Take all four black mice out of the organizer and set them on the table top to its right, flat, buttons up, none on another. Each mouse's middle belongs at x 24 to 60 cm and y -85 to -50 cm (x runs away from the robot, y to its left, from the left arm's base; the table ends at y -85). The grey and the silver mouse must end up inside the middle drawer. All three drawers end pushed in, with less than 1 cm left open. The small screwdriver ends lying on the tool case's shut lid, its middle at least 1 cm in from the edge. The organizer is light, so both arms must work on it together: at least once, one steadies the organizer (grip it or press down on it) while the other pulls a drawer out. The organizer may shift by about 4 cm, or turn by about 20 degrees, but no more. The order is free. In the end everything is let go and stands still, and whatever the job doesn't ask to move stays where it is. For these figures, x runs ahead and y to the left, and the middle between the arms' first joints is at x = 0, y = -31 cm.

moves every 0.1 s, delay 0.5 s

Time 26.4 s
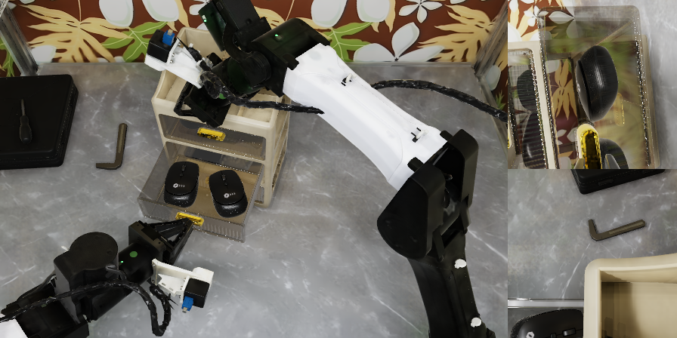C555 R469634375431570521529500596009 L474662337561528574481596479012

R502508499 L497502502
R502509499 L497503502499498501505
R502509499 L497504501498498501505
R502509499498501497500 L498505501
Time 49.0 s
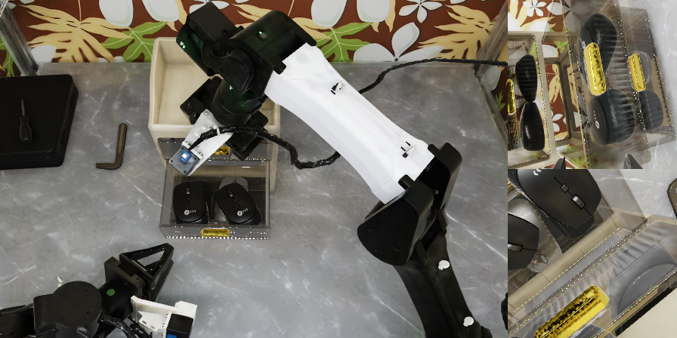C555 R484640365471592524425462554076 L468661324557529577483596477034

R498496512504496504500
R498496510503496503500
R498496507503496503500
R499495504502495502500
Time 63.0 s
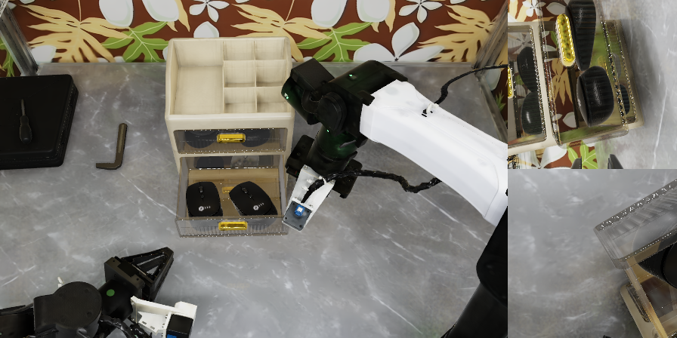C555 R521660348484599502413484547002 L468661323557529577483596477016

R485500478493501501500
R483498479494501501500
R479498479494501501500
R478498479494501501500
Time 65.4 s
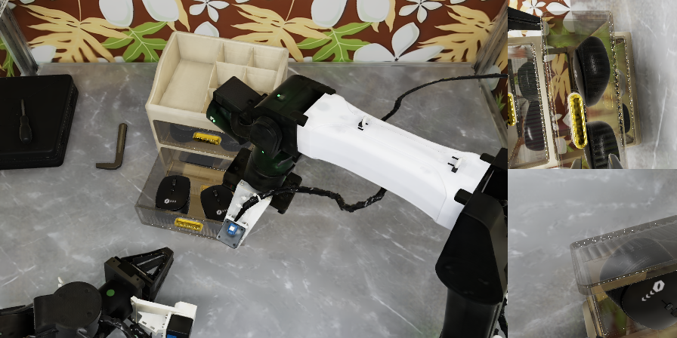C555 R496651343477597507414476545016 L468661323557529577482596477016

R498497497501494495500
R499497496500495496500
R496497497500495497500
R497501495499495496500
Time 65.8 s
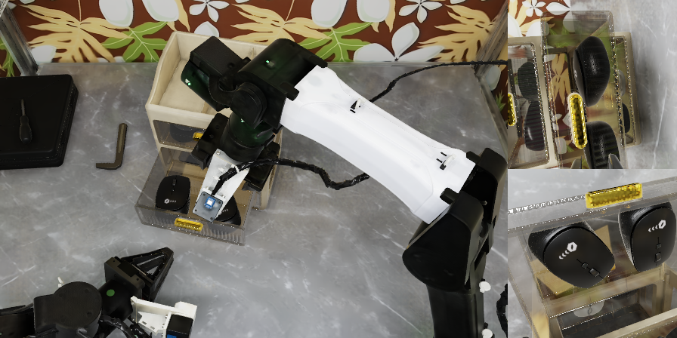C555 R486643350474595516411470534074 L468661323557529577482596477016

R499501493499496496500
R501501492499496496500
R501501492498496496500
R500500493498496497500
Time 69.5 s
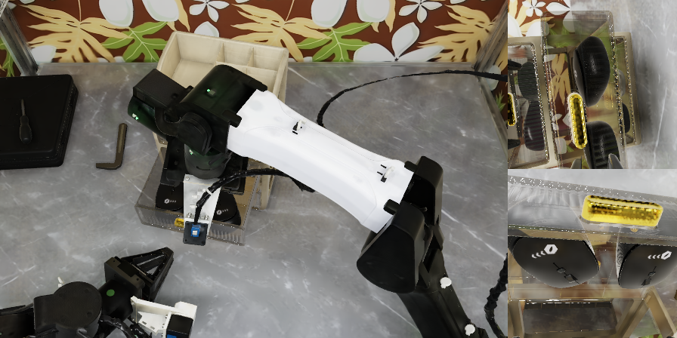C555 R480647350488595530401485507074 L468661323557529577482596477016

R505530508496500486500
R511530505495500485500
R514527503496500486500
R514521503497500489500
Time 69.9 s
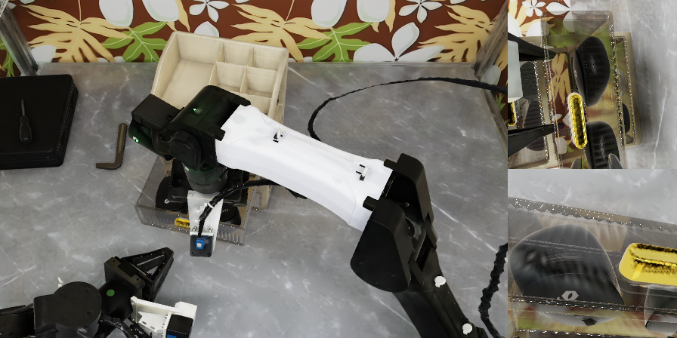C555 R481659349498597526400496507074 L468661323557529577482596477016

R513517504499500491500
R511516505499500492495
R510516505499499492495
R511516505499500492490
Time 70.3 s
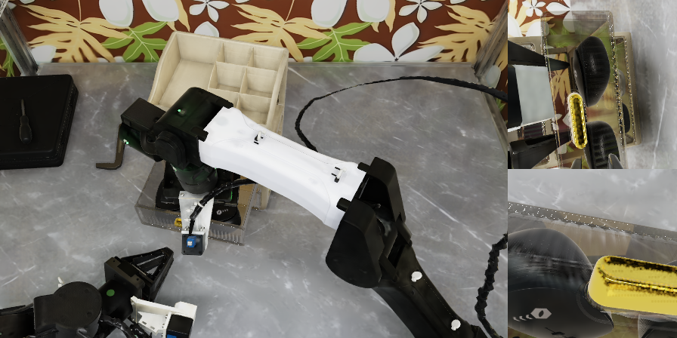C555 R480664350503597523400502507074 L468661323557529577482596477016

R510516505499499492490
R509515504499499493490
R506512503499499495490
R503510500498499497490
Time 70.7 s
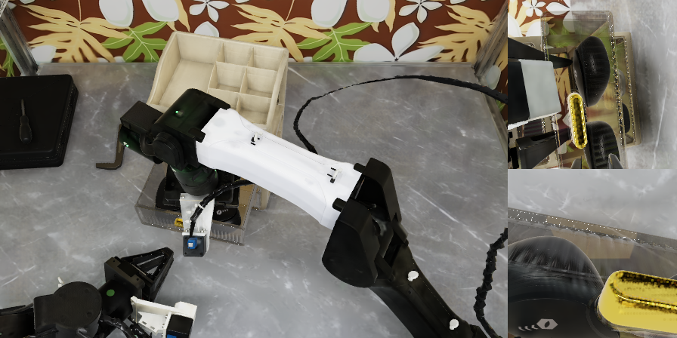C555 R480664350504597522400503507070 L468661323557529577482596477016

R501509499498499498490
R499509498498499499490
R498509498497499500490
R498509497497499500490
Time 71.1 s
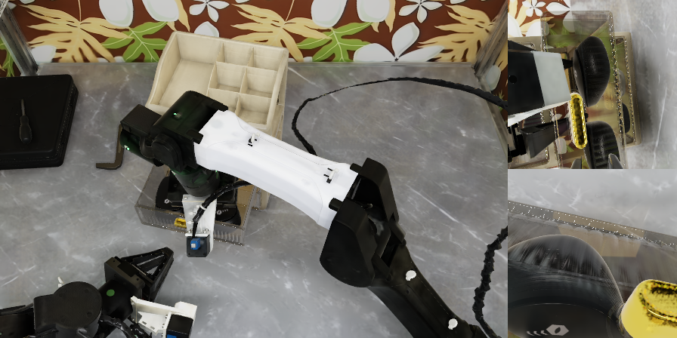C555 R482666351510597524401508507055 L468661323557529577482596477016

R498509496497499500490
R498509495496499500490
R498509496496499500490
R499508496496499500490
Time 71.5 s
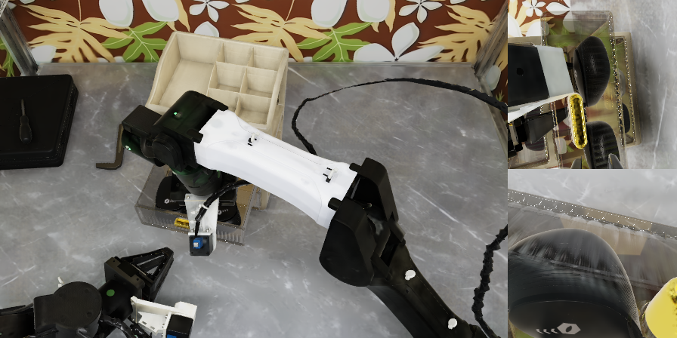C555 R483666352511596525401510507040 L468661323557529577482596477016

R499508496497499500490
R499508496497499500490
R500508496497499499491
R500507496497499499492
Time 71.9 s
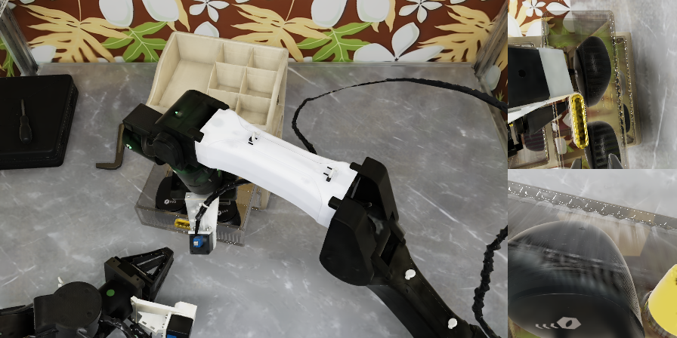C555 R483666353511596525401509508024 L468661323557529577482596477016

R501506496497499499494
R501506496497499499495
R501506496497499499500
R502505496497499499500
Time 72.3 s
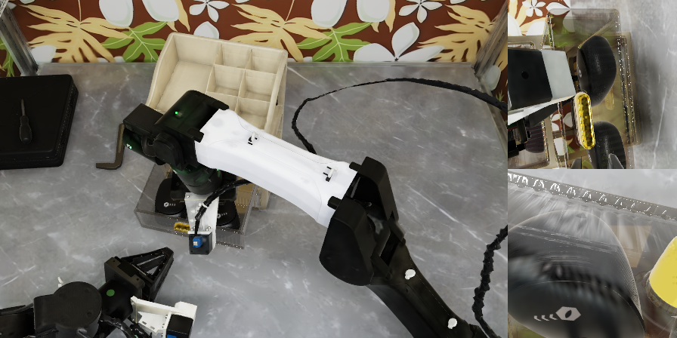C555 R483667353510596525401509507010 L468661323557529577482596477016

R502505497
R502505497
R501499498499499501500
R500493499501499504500
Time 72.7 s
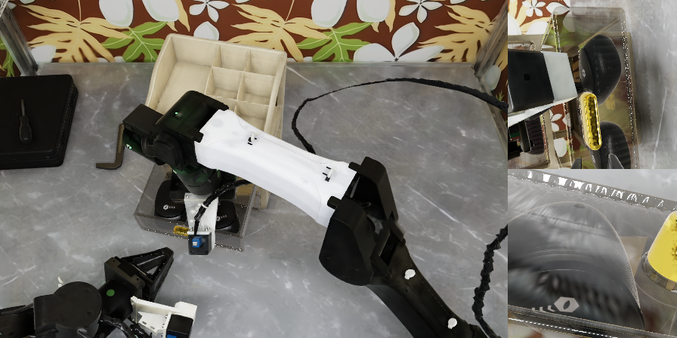C555 R483667352510596524401508507000 L468661323557529577482596477016

R499483499504499509500
R498474499507499514500
R496461498506499513500
R495449497505499510500
R493444497506499512500
R496446494508499514500
R500453491509499515500
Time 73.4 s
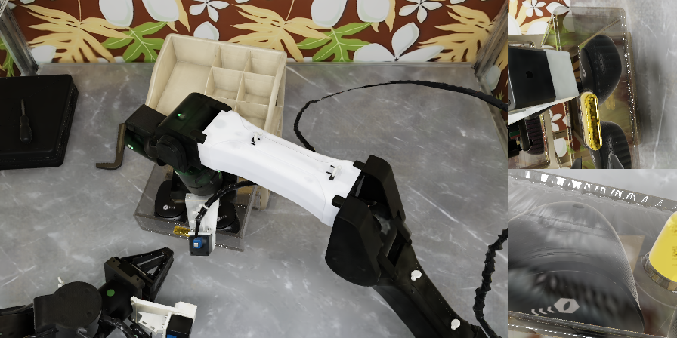C555 R483667352506596527400504508000 L468661323557529577482596477016

R498444492512500519500
R493442497513500519500
R491448502512501517500
R493459503509501513500
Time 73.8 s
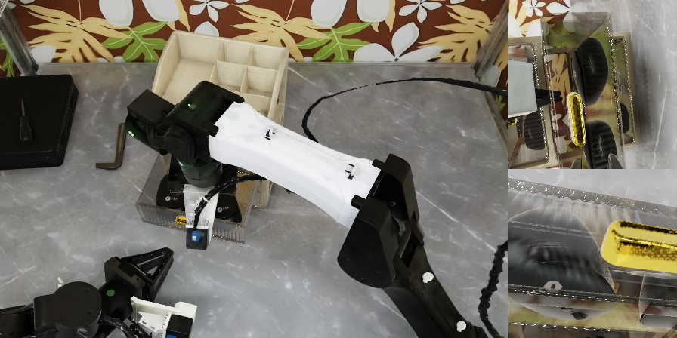C555 R481660352499596528400497507000 L468661323557529577482596477016

R497468503507502510500
R498468502507502509500
R499467502507502509500
R499468501506502508500
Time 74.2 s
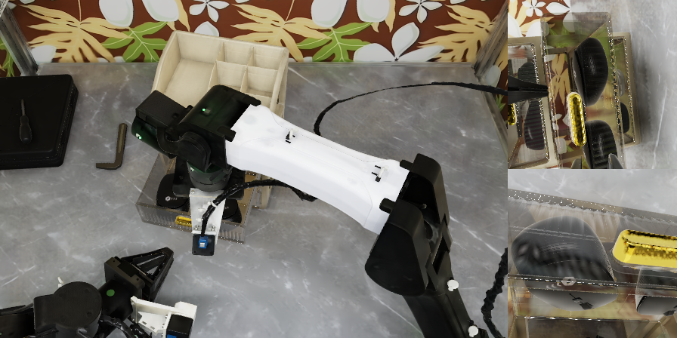C555 R481654349491594532401489505000 L468661323557529577482596477016

R500473501505501506500
R500484501504501504500
R500493502
R500498502
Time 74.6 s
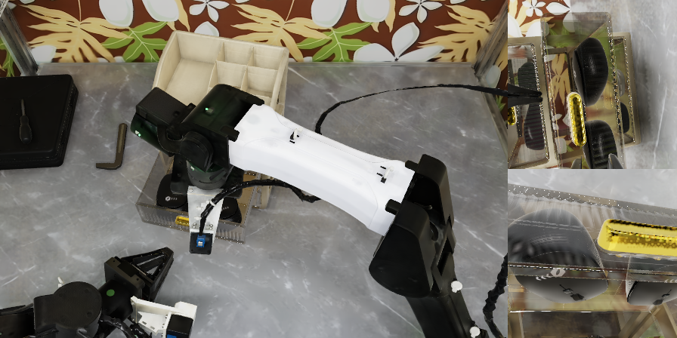C555 R481651349488593534401485505000 L468661323557529577482596477016

hold
R500502501
R500502500
R500502500
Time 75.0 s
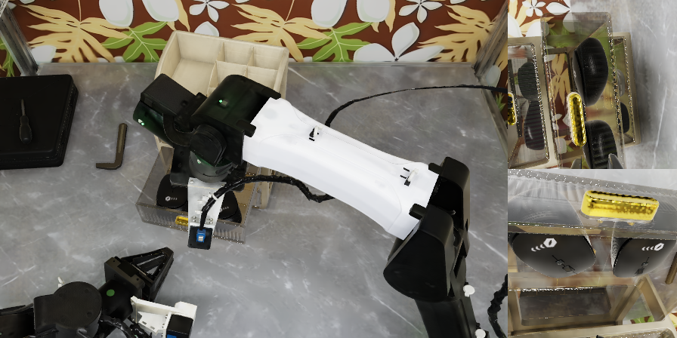C555 R480646349483591537402480505000 L468661323557529577482596477016

R500502500
R500502500
R500502500
R500502500
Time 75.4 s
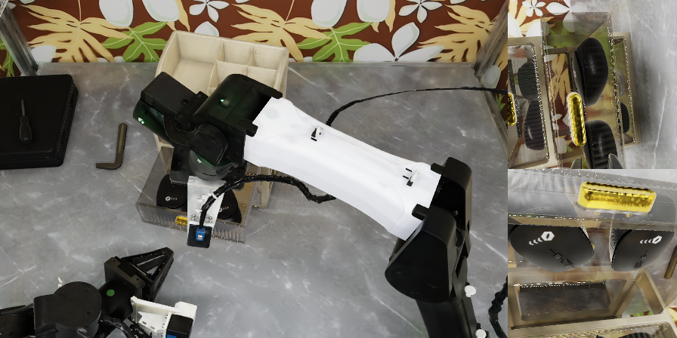C555 R480645350483591538402480506000 L468661323557529577482596477016

R500502500
R500507503498500496540
R501512506497500493540
R501517509495501491540
R503523511494501488538
R507528508493501487530
R510530505493500486511
R513535502494500488500
R511537501496499492500
R509534502498499495500
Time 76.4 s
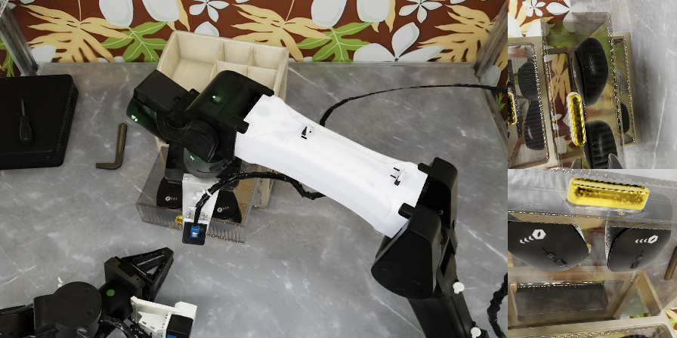C555 R478647351487592536402483506066 L468661323557529577482596477016

R506524504497499495500
R501508507498499496500
R500506507497499495500
R504514504495499492500
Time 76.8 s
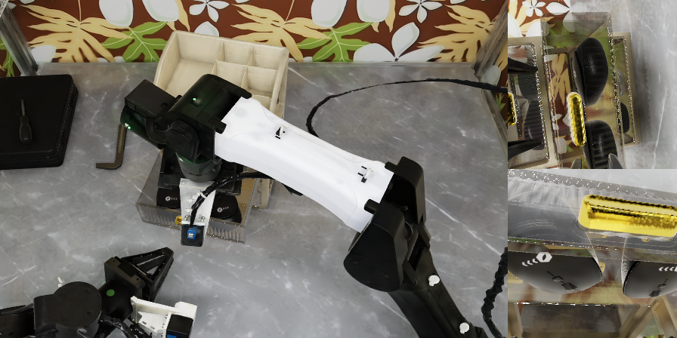C555 R480658351497595531400495508077 L468661323557529577482596477016

R510522500493499489500
R512521499493499489500
R511517500494499490500
R511518499494499490500
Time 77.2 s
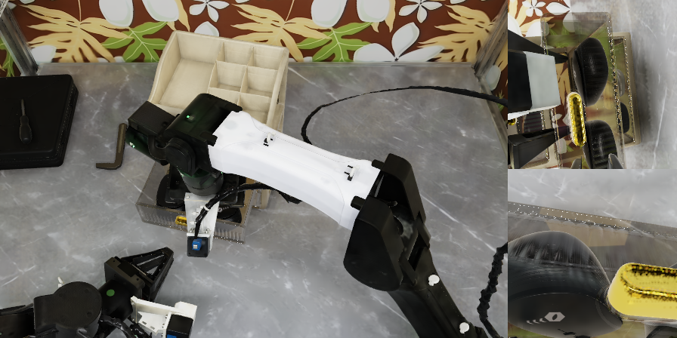C555 R480662352499595530400497508077 L468661323557529577482596477016

R511520499494499490500
R511523498494499491500
R511523498494499491500
R511524498494499492500
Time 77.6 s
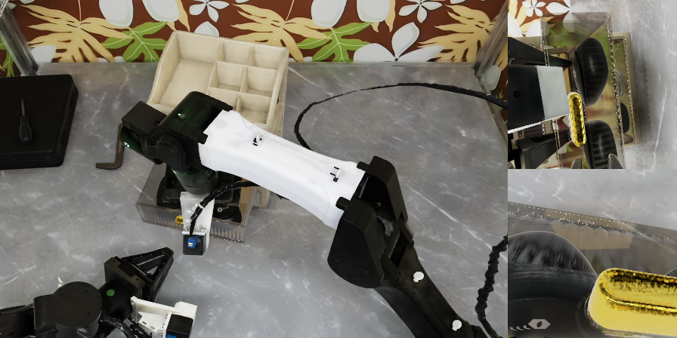C555 R480664352504596527400502508077 L468661323557529577482596477016

R511524498494499492500
R511524498494499492500
R511523497494498492500
R511523496493498492500
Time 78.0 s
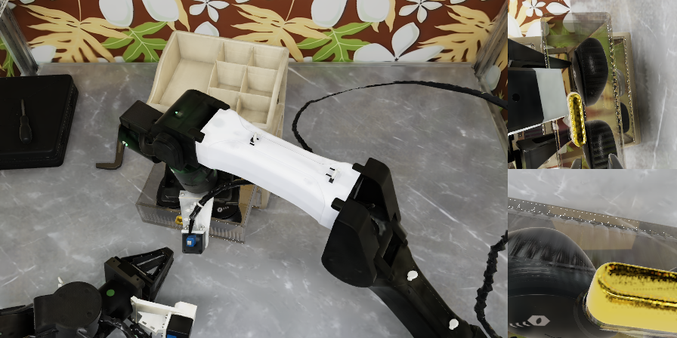C555 R480664353505596527400503508077 L468661323557529577482596477016

R511523495493498492500
R511523495493498492500
R510522495493498492500
R510522494493498492500
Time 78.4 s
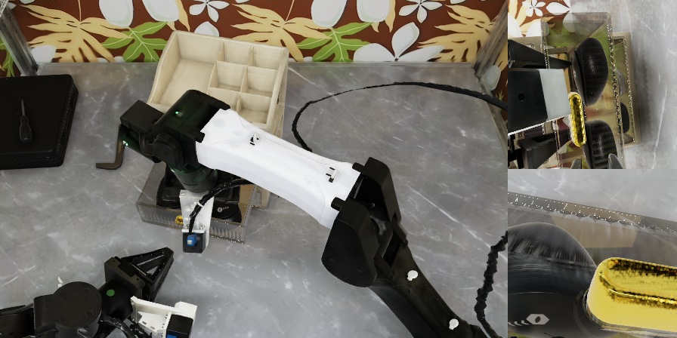C555 R480665354506596528400503509077 L468661323557529577482596477016

R509521493493498492500
R509521493493498492500
R509521493493498492500
R509521493493498492500
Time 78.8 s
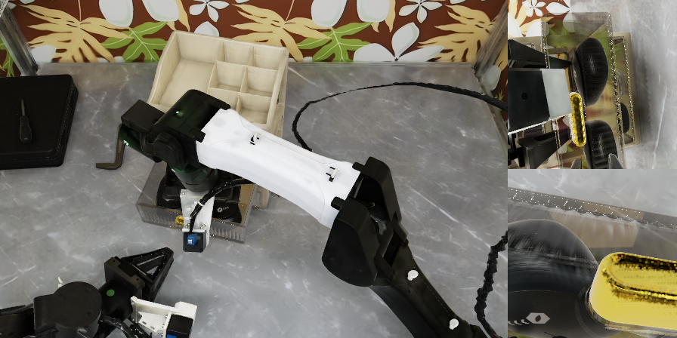C555 R480665354506596528400503509077 L468661323557529577482596477016

R509521493493498492500
R509521493493498492500
R509521493493498492500
R509521493493498492500
R509521493493498492500
R500500500500500500500
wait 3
R501500500
R501498500
R503498498499500499500
R505497496498499498500
R507497494497499498500
R510496492496498497500
R511496491496498497500
R510496491496498497500
R509496491496498497500
R506495494497498499500
R502492498
R500492499
R500491500
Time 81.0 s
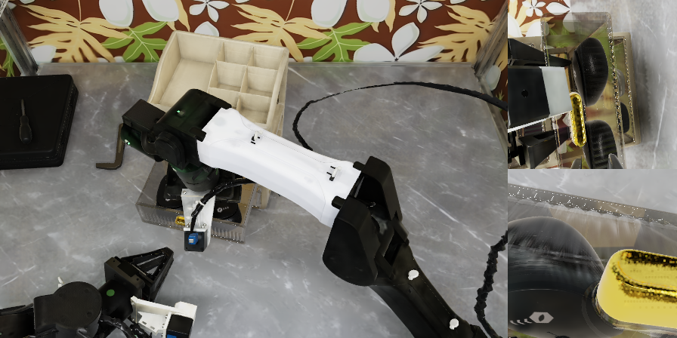C555 R482666353508596526401506509077 L468661323557529577482596477016

R499491500
R499491501
R499491501
R499491501
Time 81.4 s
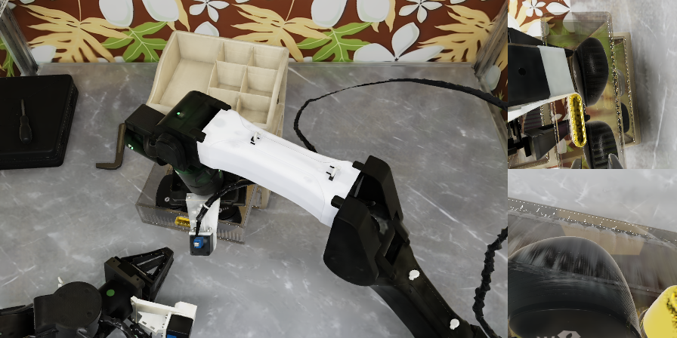C555 R483666352510597524401508508077 L468661323557529577482596477016

R499492501
R499493501
R499496501
hold
R499502502
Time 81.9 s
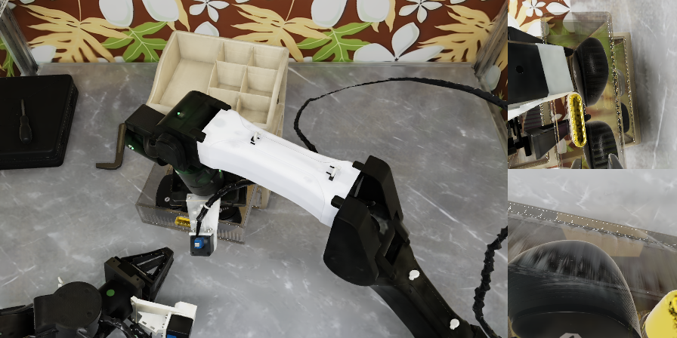C555 R484666352510597524401508508077 L468661323557529577482596477016

R499502501
R499502501
R499502501
R499502501
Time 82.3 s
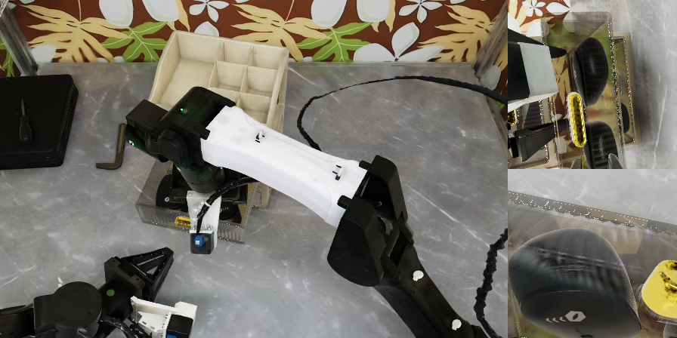C555 R484664352508597525401506508077 L468661323557529577482596477016

R499502501
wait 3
R500506501499500498500
R500509501
R500513501498500497500
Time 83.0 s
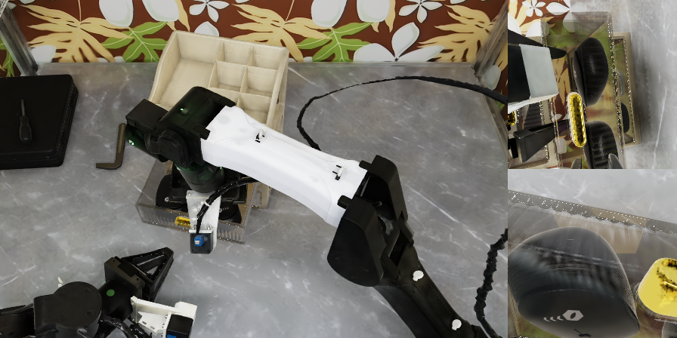C555 R483664352507597525400506508077 L468661323557529577482596477016

R502519500497499495500
R502521500497499495500
R502522499497499495500
R502520499497499495500
R503520499497499494500
R503520499497499495500
R503518499497499495500
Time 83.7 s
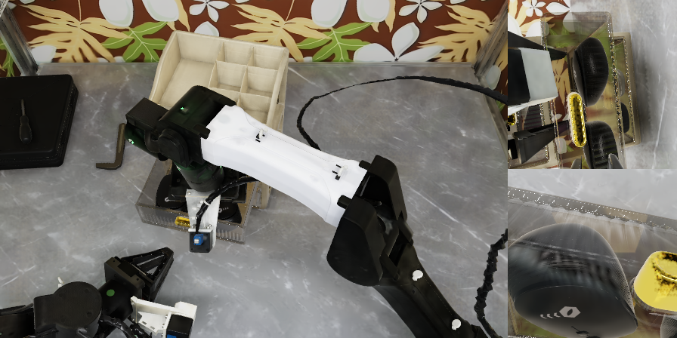C555 R483664352508597525400506508077 L468661323557529577482596477016

R503515499498499496500
R503515499498499496500
R503514499498499496495
R503513499498499496495
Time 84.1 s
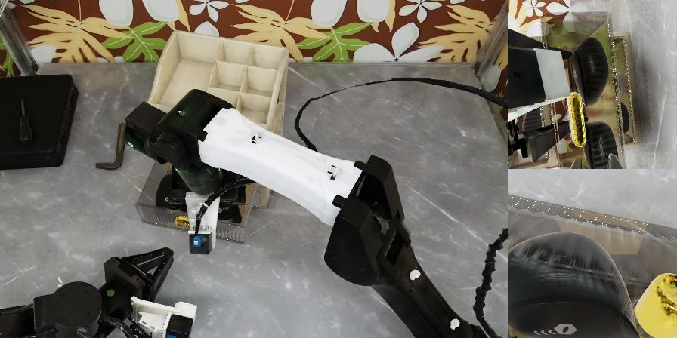C555 R483666352509597524401507508077 L468661323557529577482596477016

R503513499498499496490
R503513499498499496490
R502511499498499497490
R502510499498499497490
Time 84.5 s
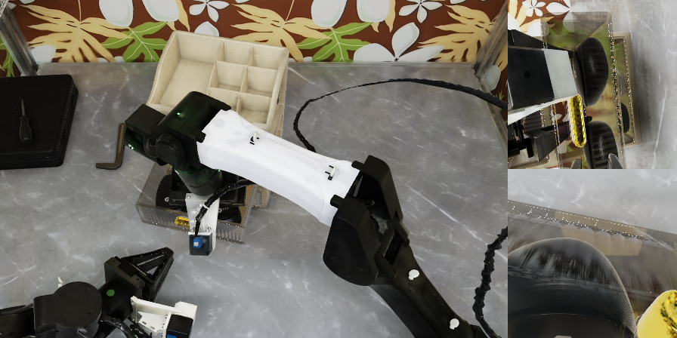C555 R483667352509597524401508508074 L468661323557529577482596477016

R502509499498499497495
R502509499498499497495
R501503499499499499495
R501497499499500500505
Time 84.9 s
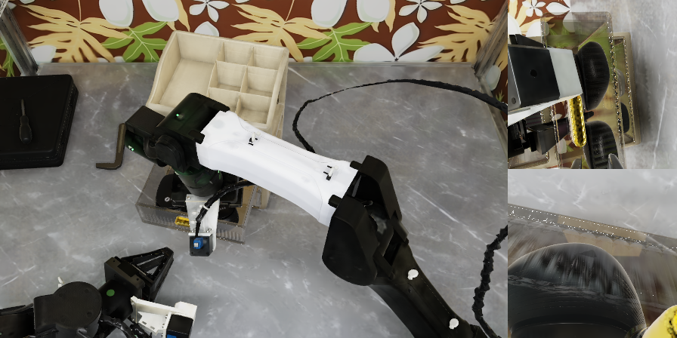C555 R483668352510597524401508508067 L468661323557529577482596477016

R499487500504500507500
R498477500508500514500
R496465499508500513500
R490452500506500512500
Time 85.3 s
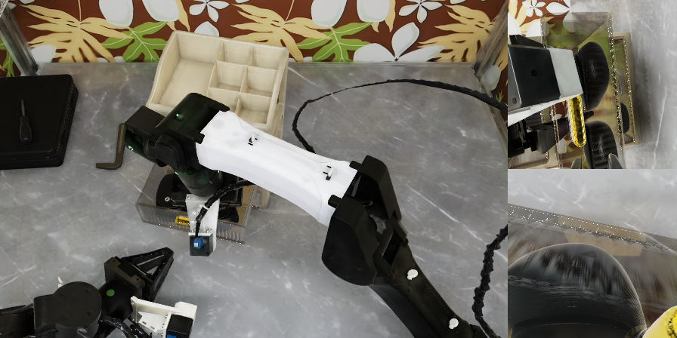C555 R483668352510597524401509508067 L468661323557529577482596477016

R485439499508500517505
R490433494510500520500
R497451489507500515505
R500500500500500500505
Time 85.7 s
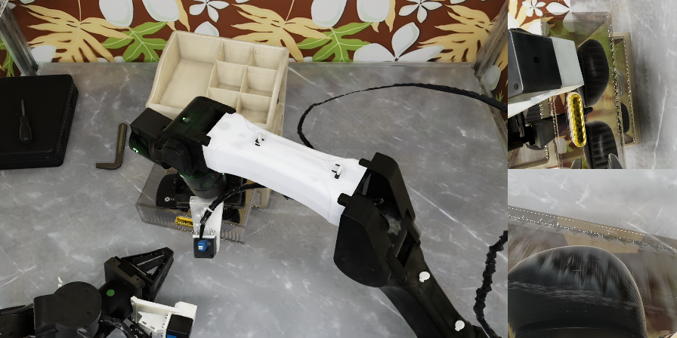C555 R485667351507596526400506508063 L468661323557529577482596477016

R500500500500500500500
R501504501499500499505
R501491498
R499482500503500505505
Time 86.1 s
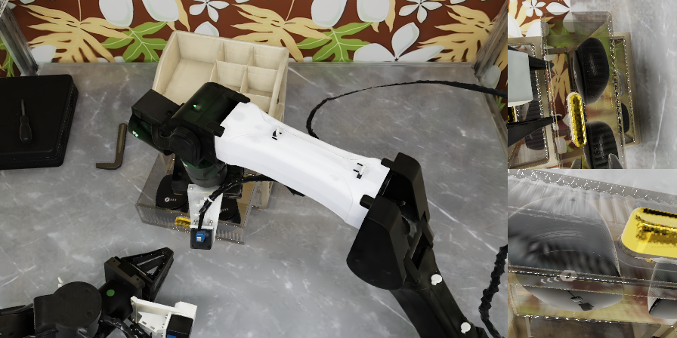C555 R483656352498595532400496507057 L468661323557529577482596477016

R499481500503500505505
R499481500503500505500
R499480501503500505505
R499480501503500505500
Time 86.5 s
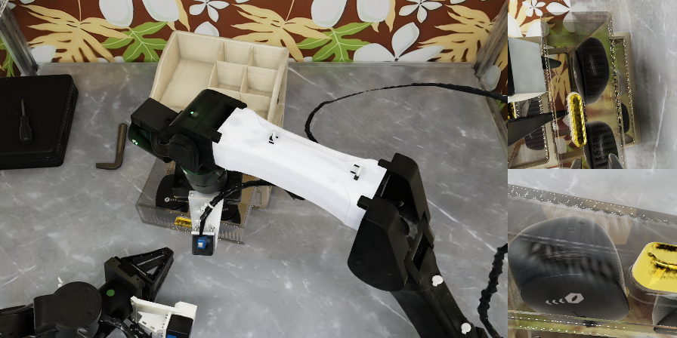C555 R483661351502595530400500507050 L468661323557529577482596477016

R499481501503500505505
R499484501502500504505
R498490501501500503500
R498497501500500501505
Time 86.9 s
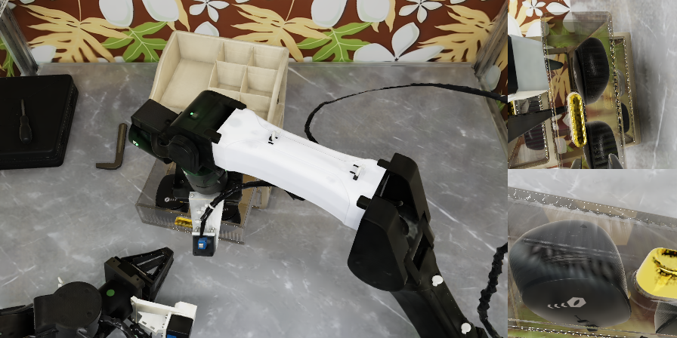C555 R483661351502596529400500507044 L468661323557529577482596477016

R500502500
R500503500500500499505
R501504500499500499505
R501504500
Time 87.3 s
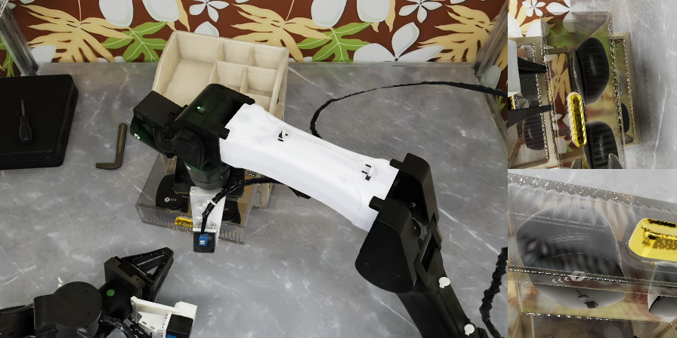C555 R483656351497595532400495507037 L468661323557529577482596477016

R501504500499500499505
R500504499
R500503500500500499505
R500503500500500499505
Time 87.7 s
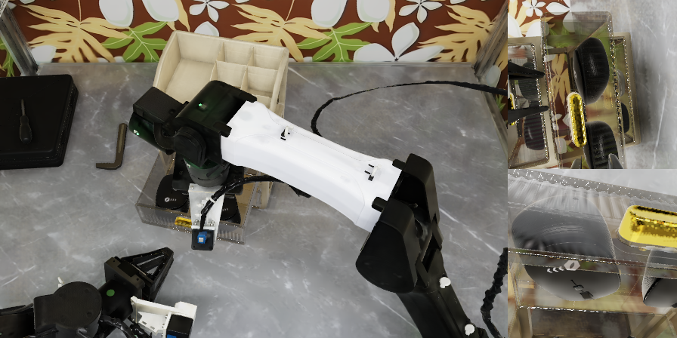C555 R483655351497595532400495507031 L468661323557529577482596477016

R500503500
R500503500500500500505
R500503501
R500503500499500500505
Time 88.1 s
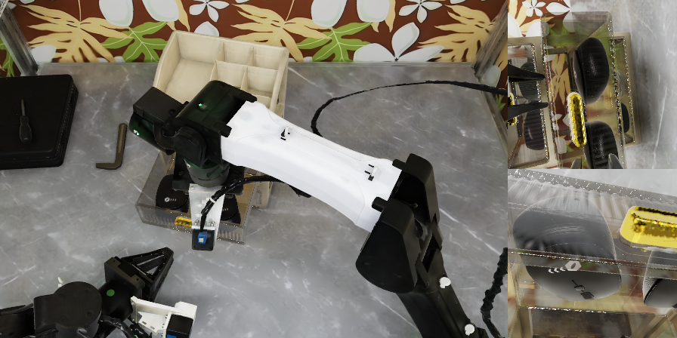C555 R483655351497595532400495507024 L468661323557529577482596477016

R500503500500500500505
R500503500
R500502500500500500505
hold
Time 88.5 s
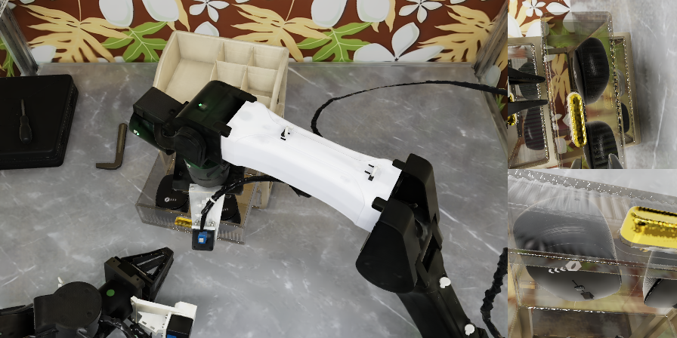C555 R483655351497595532400495507018 L468661323557529577482596477016

R499499501500500501505
R499499501500500500505
hold
R499499500500500500505
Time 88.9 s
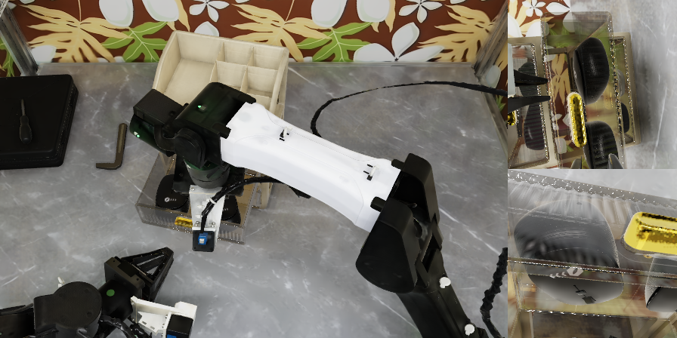C555 R483657351498595532400496507012 L468661323557529577482596477016

hold
R500500500500500500505
R500500500500500500505
hold
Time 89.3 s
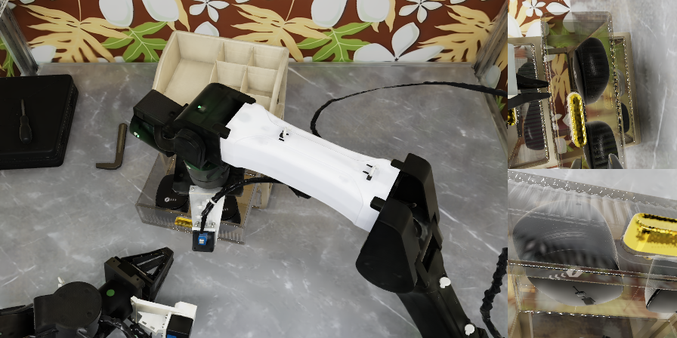C555 R483656351498595532400495507006 L468661323557529577482596477016

R501501500500500500505
hold
R501503497497503500540 L500508499498501502500
R502506494494506500540 L500516498495501504500
